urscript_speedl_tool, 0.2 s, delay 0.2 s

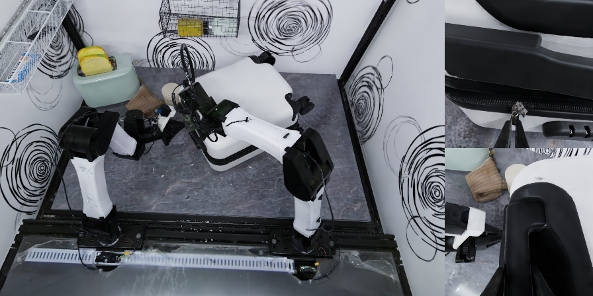R -86 700 542, -33 72 62, 90 3 44, 29. L -140 818 585, 85 21 48, 50 -8 -86, 6. Camera 894, 1 86 51, 100 -2 0

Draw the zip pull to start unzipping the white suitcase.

speedl(in_tool([0.008, 0.000, 0.008, -0.01, 0.00, 0.01]), a=5) # right
rq_move(255) # right
speedl(in_tool([0.004, -0.020, -0.001, 0.01, 0.02, 0.02]), a=5) # left
rq_move(251) # left
